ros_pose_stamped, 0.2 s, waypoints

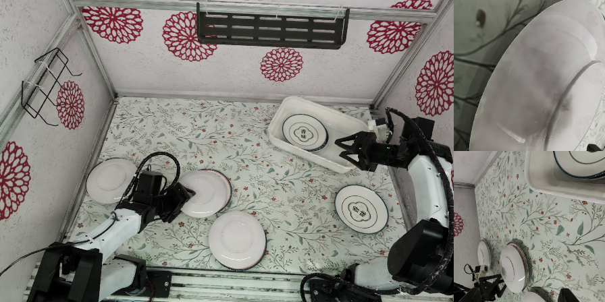R 356 -282 235, 50 67 -55, -15 -55 -82, 51. L 248 187 45, 45 -52 -72, 47 -55 69, 70. Camera -117 49 900, 56 1 -83, 5 -100 2
right_pose: {position: {x: 0.3561, y: -0.2824, z: 0.2346}, orientation: {x: -0.858, y: 0.189, z: -0.197, w: 0.434}}
right_gripper: {position: 0.0508}
left_pose: {position: {x: 0.2476, y: 0.1875, z: 0.0447}, orientation: {x: 0.870, y: 0.325, z: 0.131, w: 0.348}}
left_gripper: {position: 0.0699}

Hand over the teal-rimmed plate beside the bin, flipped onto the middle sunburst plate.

right_pose: {position: {x: 0.3552, y: -0.2851, z: 0.2290}, orientation: {x: -0.856, y: 0.203, z: -0.183, w: 0.438}}
right_gripper: {position: 0.0519}
left_pose: {position: {x: 0.2575, y: 0.1800, z: 0.0384}, orientation: {x: 0.867, y: 0.326, z: 0.134, w: 0.352}}
left_gripper: {position: 0.0702}
